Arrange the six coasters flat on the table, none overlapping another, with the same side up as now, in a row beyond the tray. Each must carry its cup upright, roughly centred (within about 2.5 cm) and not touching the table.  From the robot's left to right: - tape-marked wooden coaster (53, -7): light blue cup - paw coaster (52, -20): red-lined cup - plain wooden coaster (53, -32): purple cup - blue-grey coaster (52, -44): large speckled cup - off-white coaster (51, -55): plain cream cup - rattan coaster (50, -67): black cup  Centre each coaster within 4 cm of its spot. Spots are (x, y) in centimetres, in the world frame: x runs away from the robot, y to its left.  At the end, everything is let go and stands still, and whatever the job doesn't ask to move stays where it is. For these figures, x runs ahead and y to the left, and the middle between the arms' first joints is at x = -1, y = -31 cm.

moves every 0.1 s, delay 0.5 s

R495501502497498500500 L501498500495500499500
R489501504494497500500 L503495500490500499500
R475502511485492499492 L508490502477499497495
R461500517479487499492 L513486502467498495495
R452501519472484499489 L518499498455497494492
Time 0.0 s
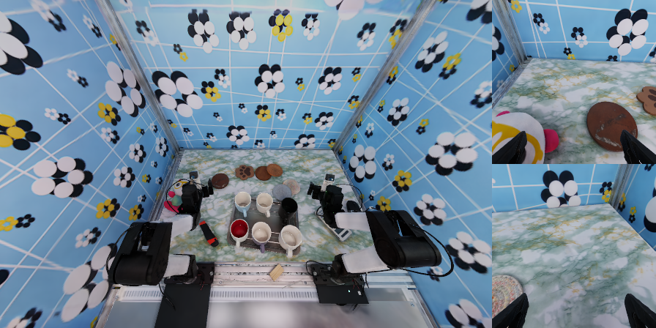C551 R598679356523540589597499475093 L436671358493532595600499507093

R449510514466482498493 L519522487444496494495
R448521508461482497490 L521550478437496495493
R448532502456481496493 L523563471434496495500
R446536498456482496491 L525564467437496495494
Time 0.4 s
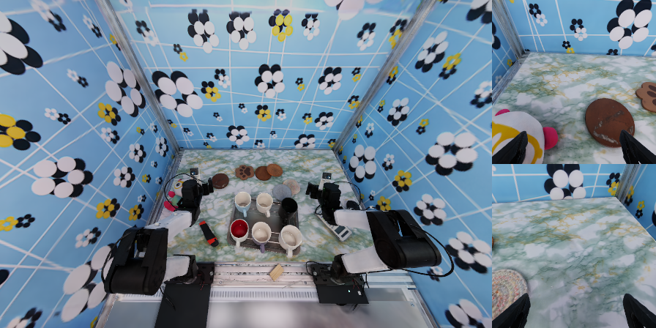C551 R592679360518548586598496481086 L439665362495544590600498506089

R444532498459483496494 L527556468441496495500
R449529495460483496490 L525546469445495495494
R455528492460483496493 L522539468448496495495
R470526486463485496492 L515528466454496496500
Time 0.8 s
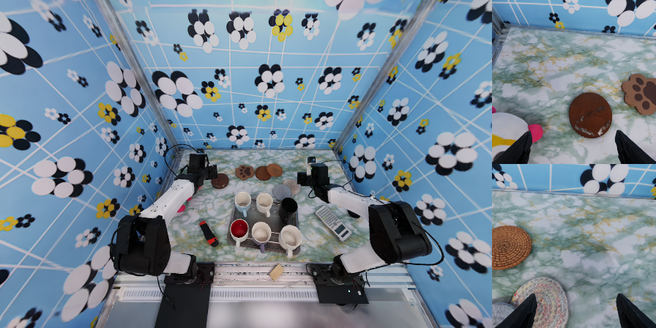C551 R575676371504569572600493501073 L447668368498580560600496508080

R481524480465486496495 L509519465459496497500
R491526475472489497500 L505515465470497498500
R495527476480492498500 L503516467479498499500
R498527477486495498500 L501516470485498500500
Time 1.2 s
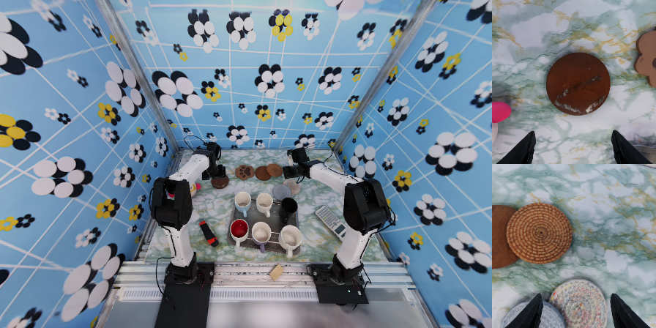C551 R556681380495589546598494521062 L456683368502599514599497512073

R498524484490497499500 L500517477489498501500
R497519488493498499500 L499513482492498501500
R498517489493498499500 L500510486493498501500
R498514489494498499500 L500506489494499501500
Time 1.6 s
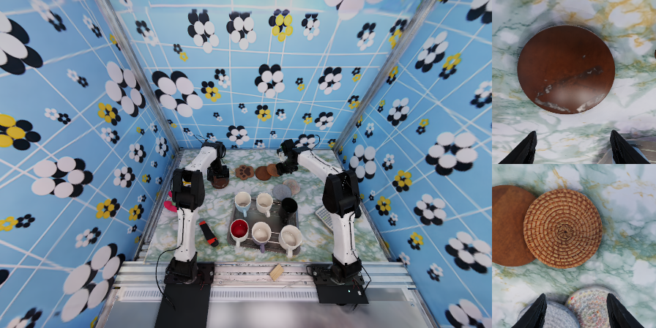C551 R551687380494597524595498531057 L459690364504599488599497514073

R498513490494498499500 L501504490495499501500
R498512490495498500500 L500504490495499501500
R498512490495498499500 L500504490495499501500
R498510490495498499500 L500504490495499501500
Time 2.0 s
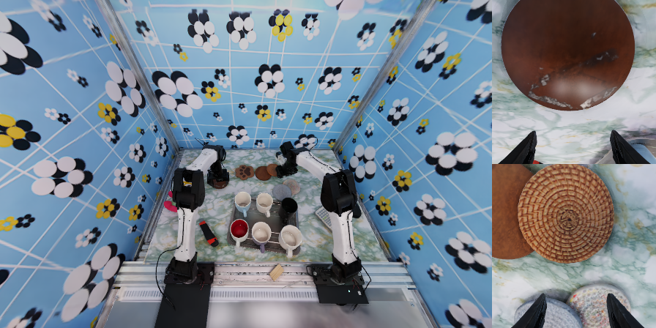C551 R551689378494598521595499532057 L458693361504599483599498515073

R498507493496499500500 L499504490495499500500
R499504495 L499503492495499500500
L499502494497500500500
L499500497
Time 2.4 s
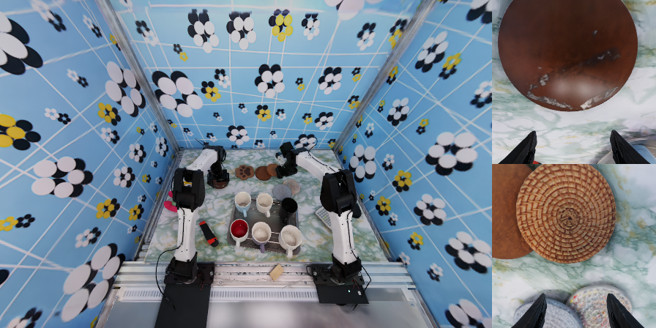C551 R551691377494598520595499533057 L459693361504599484599498515073

hold
L500498501
L500498501
L500498501
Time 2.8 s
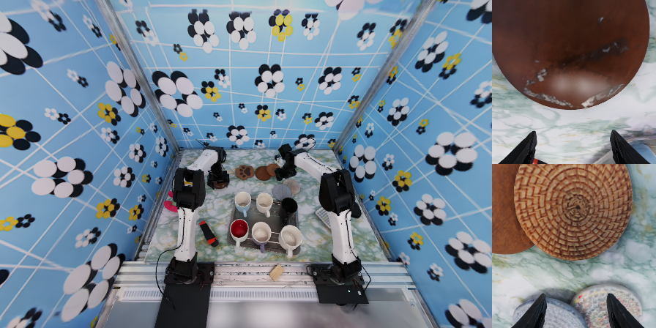C551 R551693376494599516594500534057 L459694358504598479599499516073

R501498501 L500498501
R501498501 L500498501
R501498501 L500498501
R500498501 L500498501
R500498501 L500498501
R500498501 L500498501
R500498501 L500498501
R500498501 L500498501
L500498501
L500498501
R497507501 L498507499
R494516501501502500500 L496517498500501500500
R494520505 L496520498501502500500
R493522509501503500500 L498517504503503500500
R493520511501503500500 L499513507504503500500
R493518512501503500500 L500511508504502500500
R493511513502503500500 L500511506503502500500
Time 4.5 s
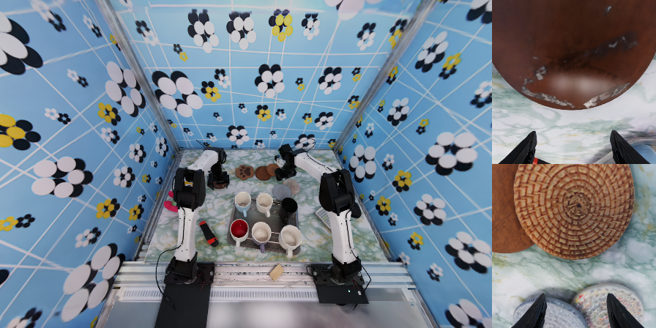C551 R551694375494599516594500534057 L458697356504597477599500515073

R494508512503502500500 L499510505
R495506509 L499508504
R496505507 L499507503
R496505506 L499507502
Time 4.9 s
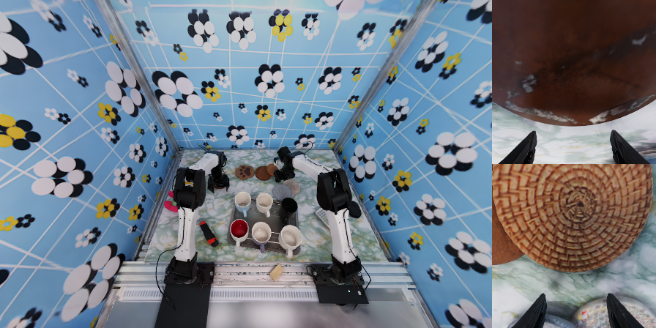C551 R550699376495599514595501532057 L458700356504597477599499513073

R496505506 L499506502
R494505510 L499505506
R493504514 L498505509
R495503518502501500500 L497504515
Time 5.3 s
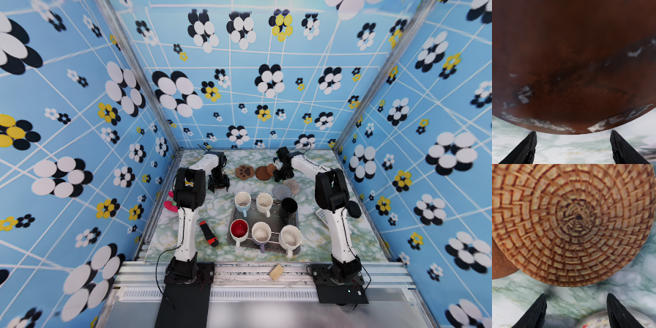C551 R549700378494599515595501531057 L458701357504598479599499513073

R498503517502501500500 L496504518
R502503517503501500500 L494504522501500501500
R505503519504501501500 L491504525504500502500
R506503522505501501500 L491504529506500502500
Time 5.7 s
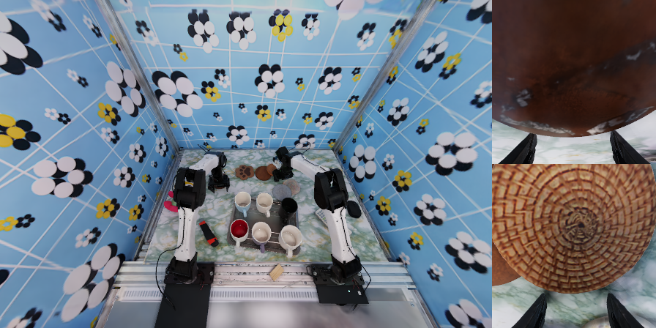C551 R548700381494598517595501531057 L458702358504598480599498512073

R506502525506500502500 L491504532508500503500
R507502528508500502500 L491505534510500503500
R508503529508500502500 L490506534510500504500
R506502525507499502500 L491504531509500503500
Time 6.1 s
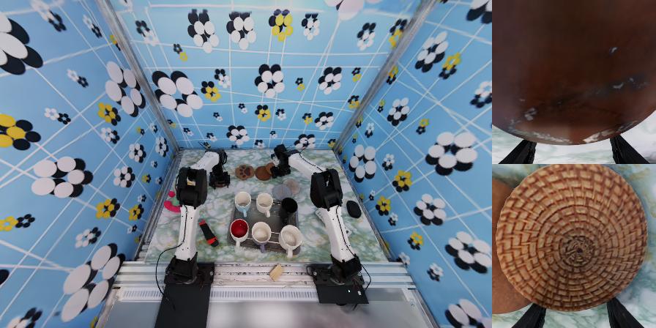C551 R546700386492597521595501531057 L459702365505599484599497512073

R505501522506499501500 L491503528508499503500
R505502514504499501500 L492503518506499502500
R504502509 L494505511503499502500
R504502506 L495505508
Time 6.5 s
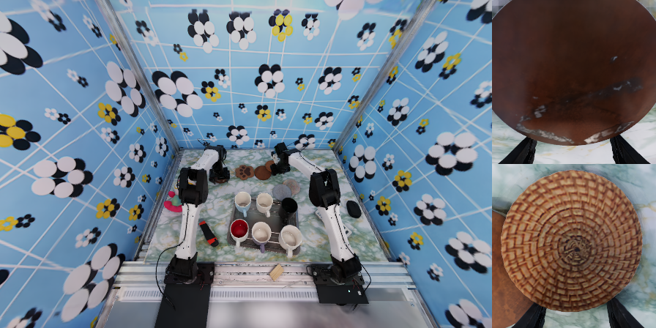C551 R546700393491596527596500530057 L457701374504600492599497511073

R504502505 L495506507
R504503504 L495506507
R504502504 L495506506
R503502502 L495506505
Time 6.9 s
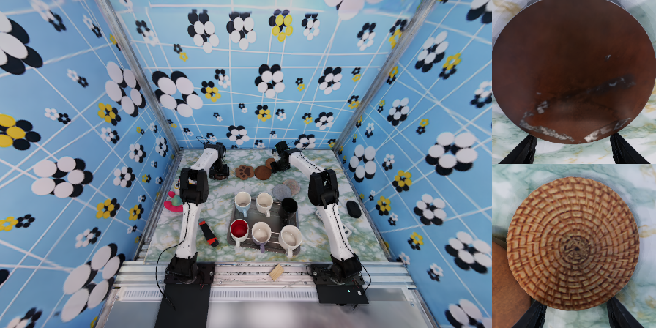C551 R547700397490594531596500530057 L457701379503600498599497511073

R501502500 L496504504
R500502499 L498501503
R499502498 L499499502
R499502498
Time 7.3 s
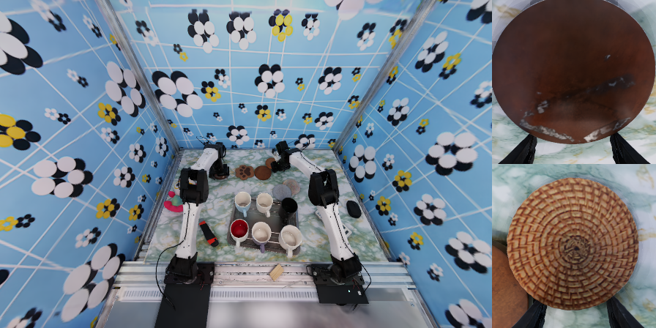C551 R548700398490594533595500530057 L456701380502600498599498511073

R500502498
R500502498
R499502498
R500502498
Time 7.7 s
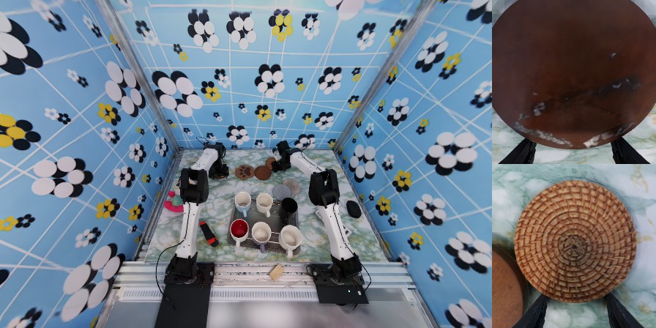C551 R548700399489594533595500530057 L455702381501600499599499512073

R500502498
R500502498
R500502498
R501502498
R502498494 L501492497
R503493491 L501485493
R505479485 L502468493503502500500
R507464479 L502452492505504499500
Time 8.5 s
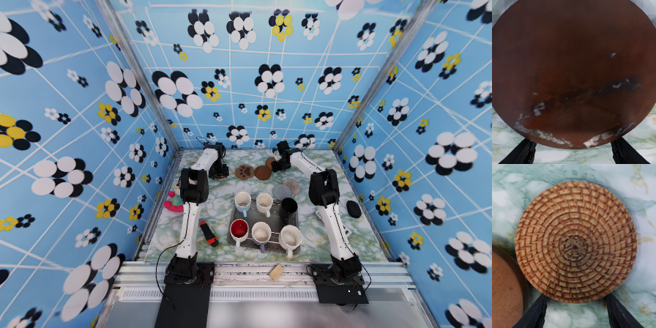C551 R548700399489594533595500530057 L455702381501600499599499512073

R506453484505499501508 L513445500514513497500
R502442494514497505508 L524444509522520495500
R493440521524496508515 L543457520525524494500
R484440548532495512511 L560469534527525494500
R478450568534495512513 L571481542527525493500
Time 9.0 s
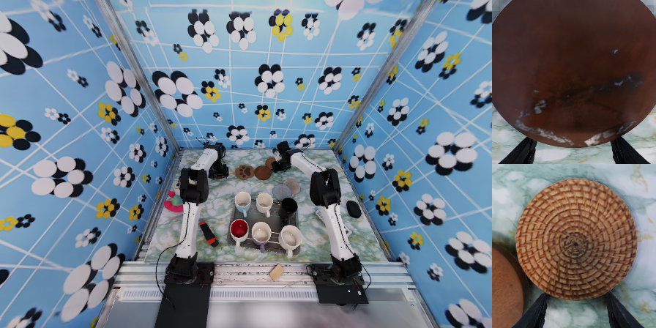C551 R549700396489594532595501530057 L455700380501600499599499511073

R477462571531495511508 L573487541525524493500
R478472567527496510511 L571491544523521493500
R479482561524496509507 L571496546522520493500
R484486546520496508507 L566502543521519493500
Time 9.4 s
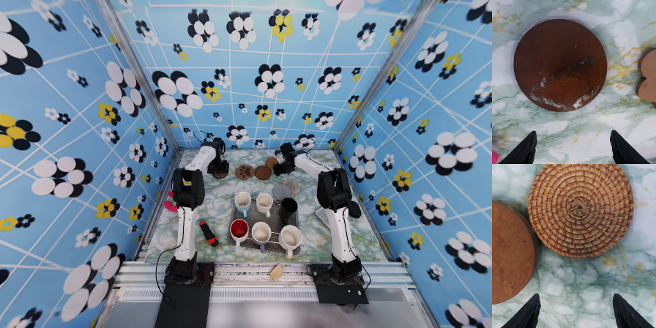C551 R549693394485591539594501533074 L462688384505598518600496493073

R487483539519497507500 L560504536520520494500
R490479534516498506500 L548502528519518494500
R491478532514498505500 L538499525518517494500
R492481530512499504500 L529501521514512494500
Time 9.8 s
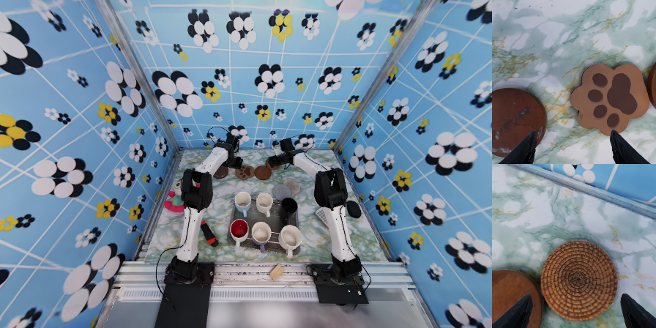C551 R543690410476578557593501537088 L483686396515592537595496470073

R493486526509499503500 L524508517509509495500
R494489522507500502500 L519516512505506497500
R495489518506500502500 L517515510503505497500
R497487512505500501500 L515504507503504497500
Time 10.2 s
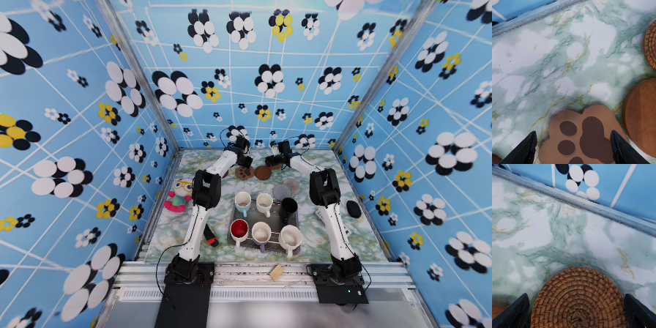C551 R540694417472572563592502539091 L496690405525585547589499455073

R498483509505500501500 L514494506504503496500
R498481508505500501500 L513489504504503496500
R498481508505500501500 L512490503504503496500
R498481508505500501500 L512490503504503496500
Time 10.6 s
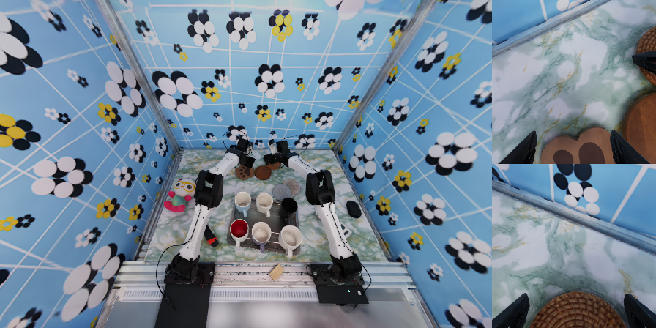C551 R538696423471569566592501539091 L499696408527582550587501451073

R498481509505500501500 L512490503503503496500
R498482508505500501500 L510492502503503497500
R499487506503500501500 L508493501502502498500
R500495502 L506494500
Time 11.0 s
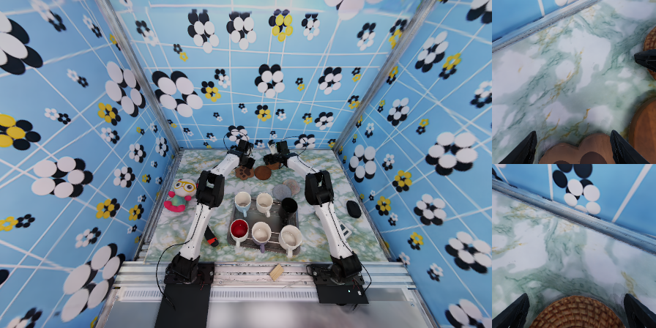C551 R538697423471570566592501539091 L499697409528582550587501451073

R500497501 L504496500
L501497500
L499497500
L498497501
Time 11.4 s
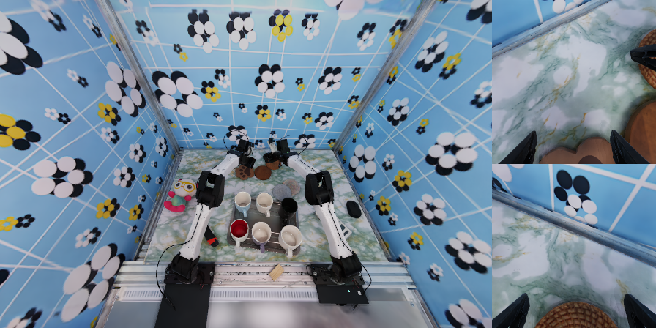C551 R537693425470567568592501539091 L501695410531580551586500449073

L498497500
L498497500
L498497500
L499497500
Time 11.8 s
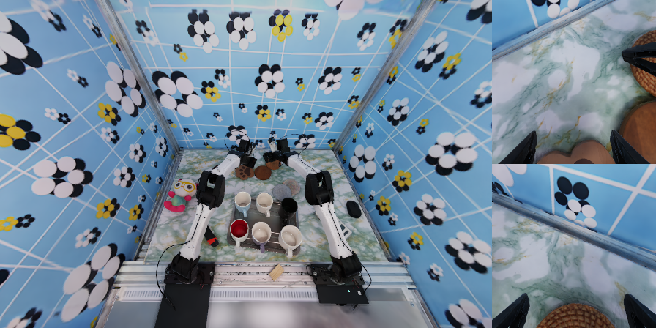C551 R537692425470567568592501539091 L503695410532580552586499449073

L499498500
L499498500
L499498500
L499498500
L499498500
L499498500
L500498500
L500498500
R500508500499500499500 L499505500499499500500
R501515500497500499500 L498513501498498501500
R500520500496500498500 L498517501497498501500
R501524498495500498500 L499521501496498502500
R502522496495500498500 L499524500496497502500
R502518496495500498500 L498531499495497502500
R501512498497500498500 L496539496493497503500
R501509498 L497540495492497503500
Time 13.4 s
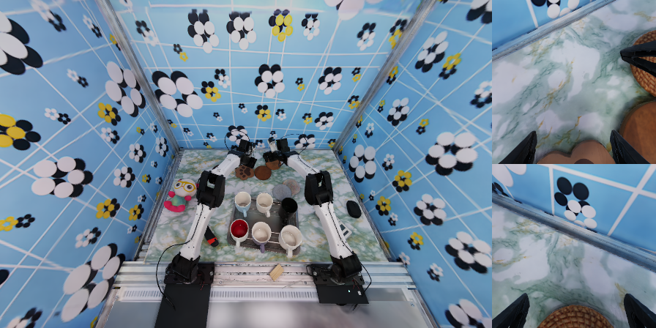C551 R537693426470567568592501539091 L503695410532580552586499449073

R502509497 L497538496493497502500
R502508497 L498533496494498502500
R502508497 L498529496494498501500
R502508497 L499529496494498501500
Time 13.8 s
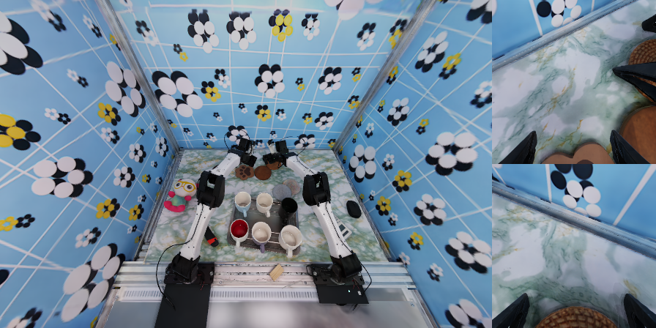C551 R537698425471570565592501539091 L503693411531579553586500449073

R503509495 L497529493495498502500
R504509493 L495528490495498502500
R506505490498500498500 L494521486495501502500
R510505485496500498500 L495509487497504501500
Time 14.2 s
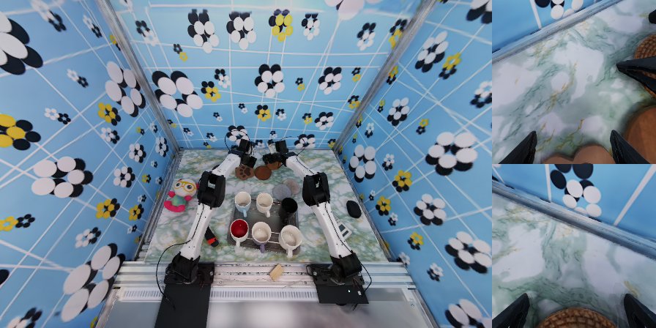C551 R537698425471570565592501539091 L502695411530580552587500450073

R520506480491498495500 L494503483495511503500
R529506476486497493500 L492503476492517505500
R536507474484495492500 L490503472490522507500
R541507471482495491500 L486503470489524508500
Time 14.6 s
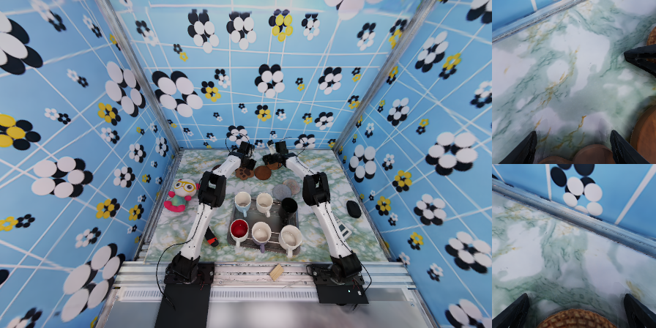C551 R537700425470569566592501540091 L501702409529582549587499451073

R543507469481494490500 L485502472489521508500
R542507467481494490500 L487501475490517507500
R541506465482493490500 L491501481492512505500
R540506464483492491500 L495501486495508502500
